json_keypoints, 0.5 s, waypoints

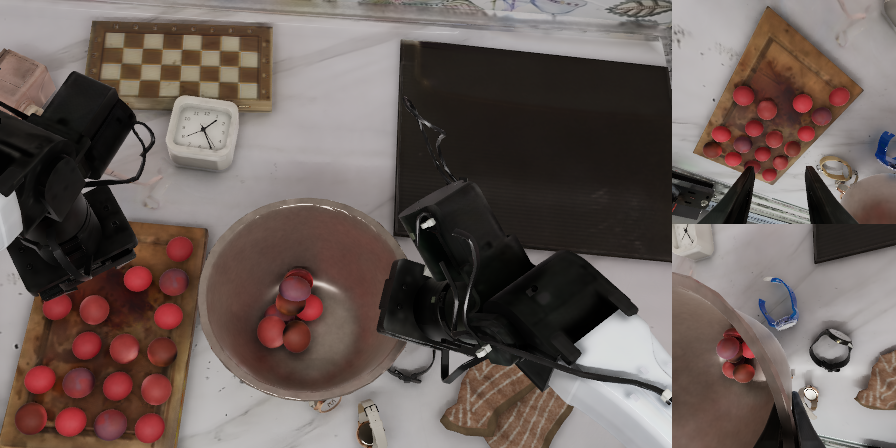R 232 -137 160, 30 26 -92, -18 -93 -32, 8. L 281 167 146, 5 -1 -100, 49 -87 4, 44. Camera -4 -7 863, 42 -9 -90, -4 -100 8
{"right": {"points": [195.4, -168.3, 269.8, 234.4, -124.4, 164.2, 229.4, -150.4, 155.3]}, "left": {"points": [275.3, 168.8, 265.4, 297.1, 139.5, 146.8, 265.7, 195.0, 144.4]}}

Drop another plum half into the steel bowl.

{"right": {"points": [195.4, -168.2, 269.9, 233.8, -128.1, 163.1, 230.2, -146.7, 156.7]}, "left": {"points": [281.3, 189.2, 192.0, 296.0, 161.0, 71.8, 263.3, 217.3, 72.2]}}
